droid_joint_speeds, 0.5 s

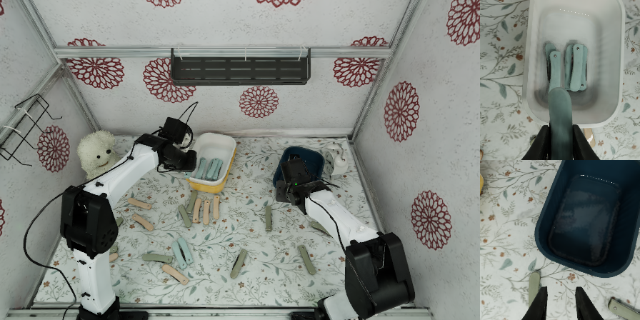R joints 16 86 59 -32 10 18, 374 -223 132, 59 -1 -80, -7 -100 -3, 31. L joints -22 116 104 -50 1 -14, 462 114 159, 43 -23 -88, -18 -97 16, 22. Camera -130 -62 893, 64 0 -77, 0 -100 0

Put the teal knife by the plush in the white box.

[-0.25, -0.24, -0.19, -0.08, -0.15, -0.26, 0.66, -0.05, 0.57, 0.45, 0.09, 0.17, 0.12, 1.00]
